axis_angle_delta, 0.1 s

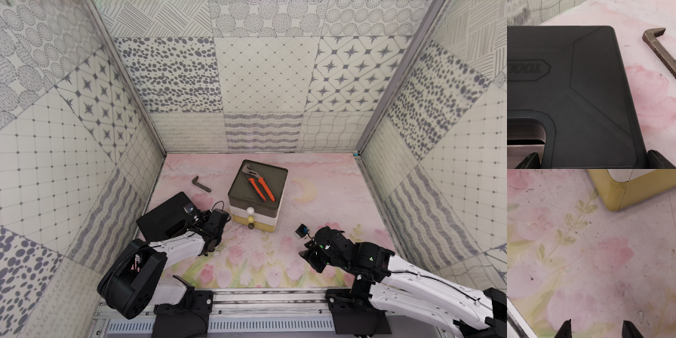R 135 -125 133, 39 44 -81, 74 -67 -1, 36. L 286 303 79, 65 57 -50, 66 -75 1, 75. Camera -101 57 878, 64 0 -77, -1 -100 0

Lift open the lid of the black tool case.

right position: 0.0 0.0 0.0; gripper: 3.7
left position: 0.5 0.4 2.1; rotation: 0.91 -0.35 0.22 1.4; gripper: 7.2
